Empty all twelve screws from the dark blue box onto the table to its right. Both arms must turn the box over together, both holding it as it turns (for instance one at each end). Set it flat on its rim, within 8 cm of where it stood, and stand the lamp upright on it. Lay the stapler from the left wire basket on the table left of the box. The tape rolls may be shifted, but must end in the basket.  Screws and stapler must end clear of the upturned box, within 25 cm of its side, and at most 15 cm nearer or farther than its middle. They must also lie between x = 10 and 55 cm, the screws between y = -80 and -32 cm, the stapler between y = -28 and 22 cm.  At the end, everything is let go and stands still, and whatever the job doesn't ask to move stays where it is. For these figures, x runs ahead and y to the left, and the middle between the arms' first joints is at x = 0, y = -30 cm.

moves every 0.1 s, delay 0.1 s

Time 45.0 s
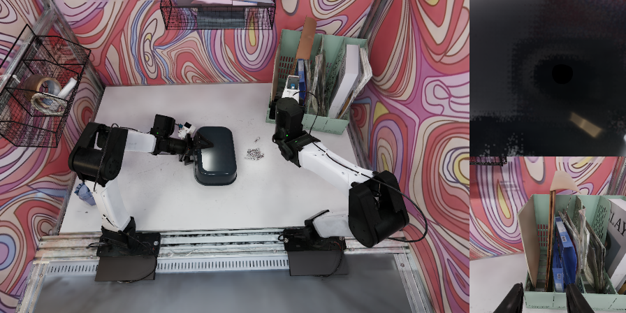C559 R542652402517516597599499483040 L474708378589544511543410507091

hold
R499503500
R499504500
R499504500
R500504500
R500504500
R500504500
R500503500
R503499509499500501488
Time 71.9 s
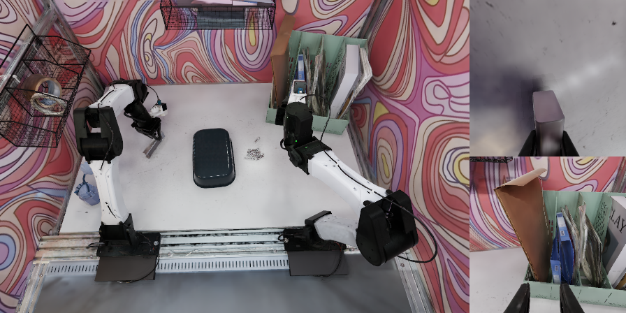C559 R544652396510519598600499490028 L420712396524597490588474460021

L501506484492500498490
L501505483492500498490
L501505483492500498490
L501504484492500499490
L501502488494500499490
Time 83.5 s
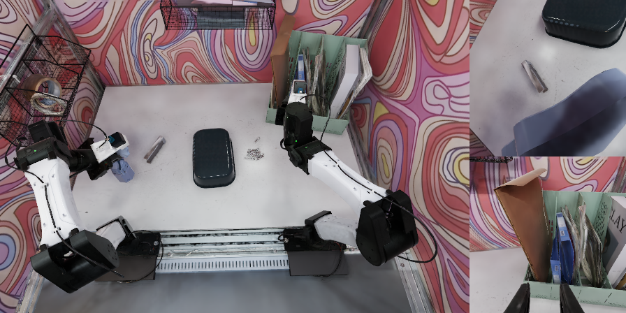C559 R544652396510519598600499490028 L413667350541576551546531417006

L528483511503515500495
L530482512503515500495
L526483512503514500495
L530483513504515500495
L532483514504515500495
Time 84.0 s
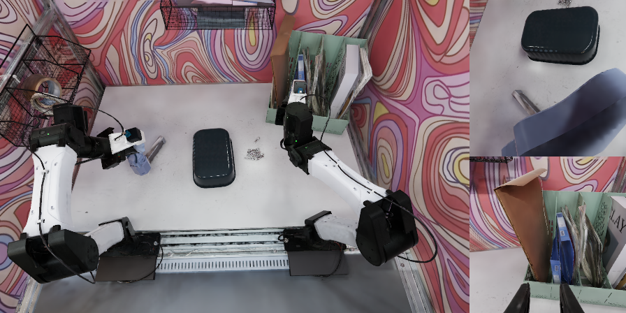C559 R544652396510519598600499490028 L426664354551577539526529408006

L529483514504514500495
L532482515505515499495
L534483516505515499495
L532483515505514499495
L536484515505515499495
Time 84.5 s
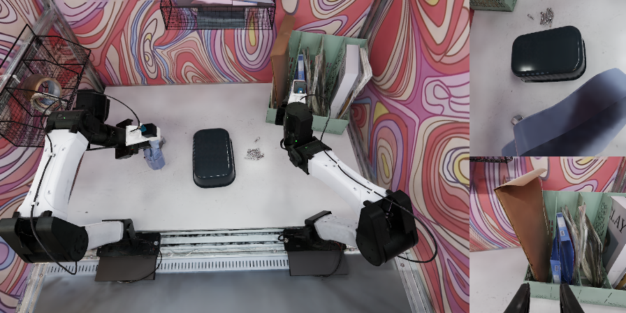C559 R544652396510519598600499490028 L439661357558577526505528404006

L537484515505515498495
L537484514506514498495
L541485513506515498495
L542486513505515498495
L543486514505515497495
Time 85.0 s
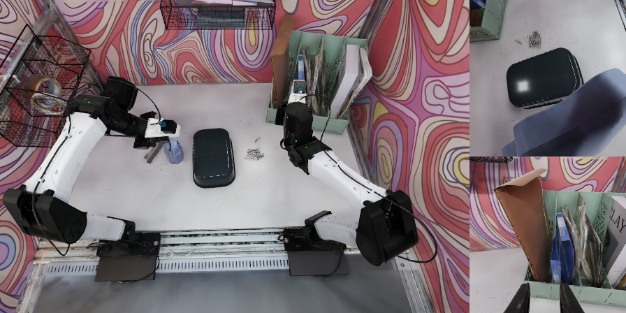C559 R544652396510519598600499490028 L454659360562577513485528405006

L544489514505515497495
L543490512505515497495
L541489510505515497495
L528489509505510496495
L523493507504509496495
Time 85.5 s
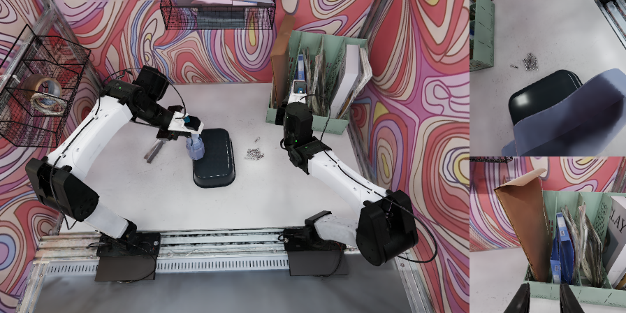C559 R544652396510519598600499490028 L471659364563577501467528410006

L520496504504508496495
L522497505504509496495
L521497504504508496495
L515496506505506495495
L511496506505505495495
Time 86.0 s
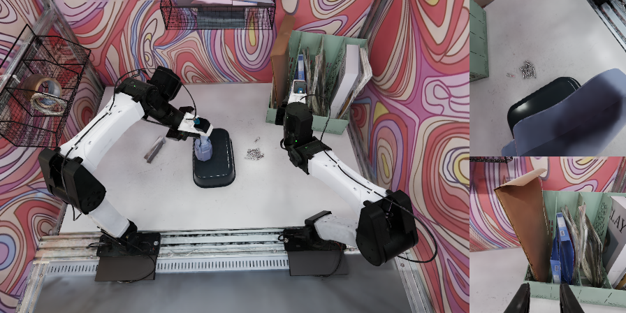C559 R544652396510519598600499490028 L476662364562578496461526412006

L509497506505504495495
L508501504504504496495
L507503503503504496495
L506504501502504496495
L506502502503503496495
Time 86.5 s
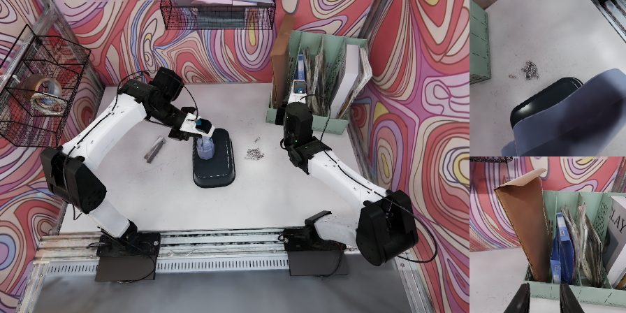C559 R544652396510519598600499490028 L477663365563577497460529413006

L506501501502503496495
L504500500501503497495
L503500498501503498495
L503499498501503498495
L503499498500502498495
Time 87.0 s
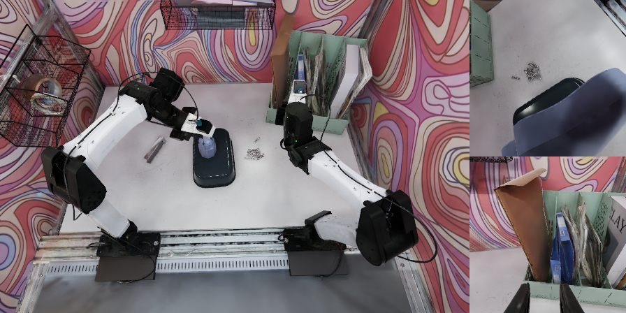C559 R544652396510519598600499490028 L478664366564577498460531414006

L503499498
L502499498
L502499498
L502499498
L501499499
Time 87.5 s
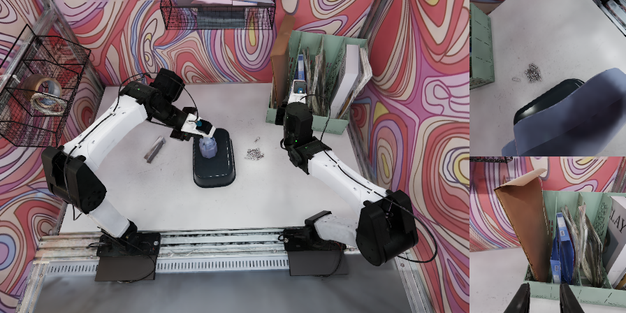C559 R544652396510519598600499490028 L478664366565576497459532414006

hold
hold
hold
hold
hold
L500499500500500500540
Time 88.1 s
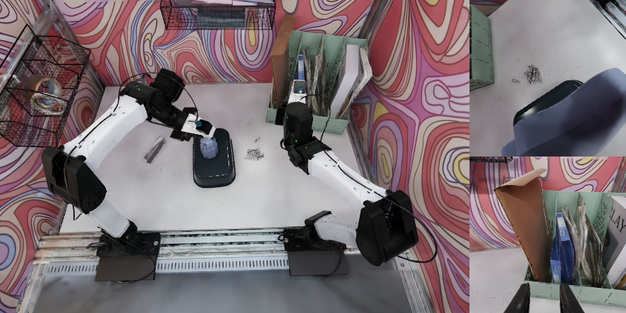C559 R544652396510519598600499490028 L479664366566575497459532414006

L500499500500500500540
L500500500501500500538
L500500501501500501512
L499500501501500501506
hold
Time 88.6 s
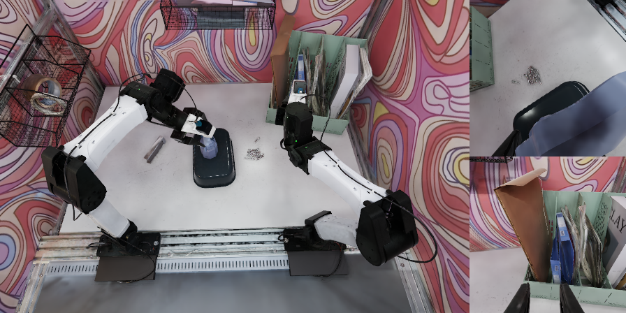C559 R544652396510519598600499490028 L479664365566575496459532415054

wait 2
L493494502
L488488502
L478476501
L470468502
L469470500
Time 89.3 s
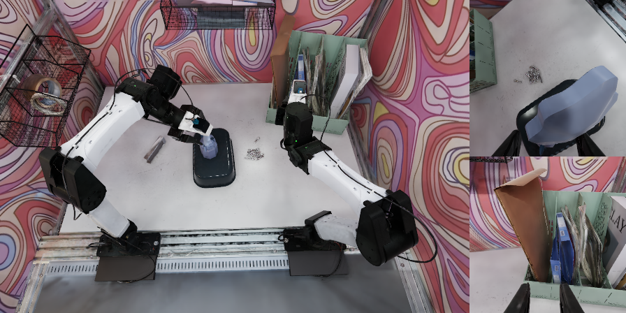C559 R544652396510519598600499490028 L476659366566575498458534416054

L474476495497501500500
L485490491495502500500
L493499492494502500500
L497503495495501500500
L499503498496500500500
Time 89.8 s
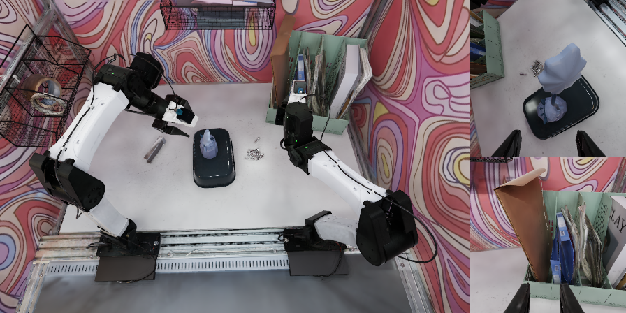C559 R544652396510519598600499490028 L469651366565576499458535416054

L499501499497500499500
hold
hold
hold
hold
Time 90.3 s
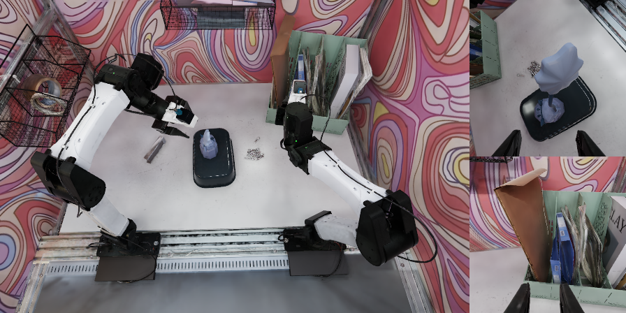C559 R544652396510519598600499490028 L469652365566575497458533415054

hold
hold
hold
hold
hold
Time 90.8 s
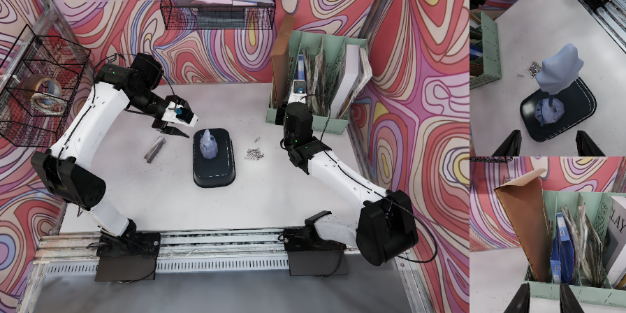C559 R544652396510519598600499490028 L469651365566575496458533415054

hold
hold
hold
hold
hold
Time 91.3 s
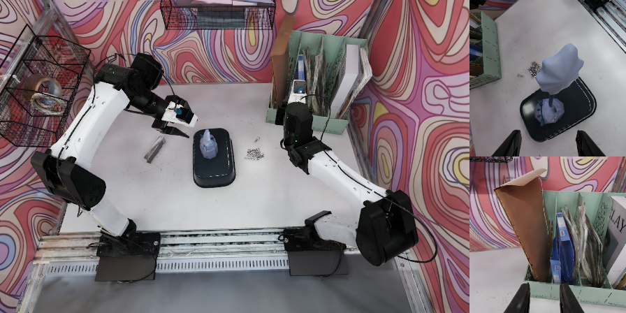C559 R544652396510519598600499490028 L469651365566575496458533415054

hold
hold
hold
hold
hold
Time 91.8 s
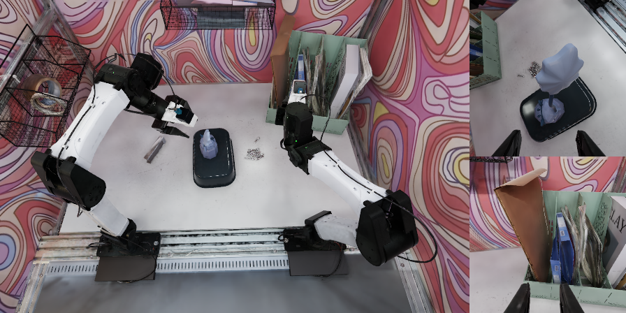C559 R544652396510519598600499490028 L469651365566575496458533415054

done
